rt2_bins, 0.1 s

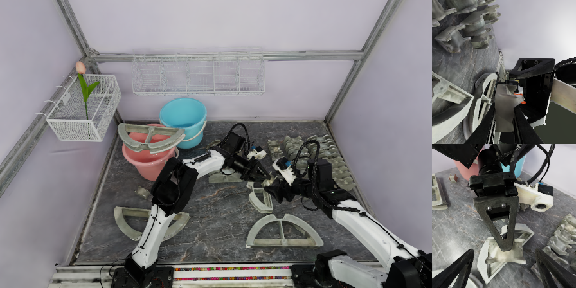R 288 -158 151, 54 65 -54, 77 -64 0, 89. L 306 -138 136, -45 -87 -20, -12 -16 98, 25. Camera -122 62 864, 64 -1 -77, -1 -100 0

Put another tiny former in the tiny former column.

0 128 129 126 127 130 129 9 128 128 128 128 128 128 255
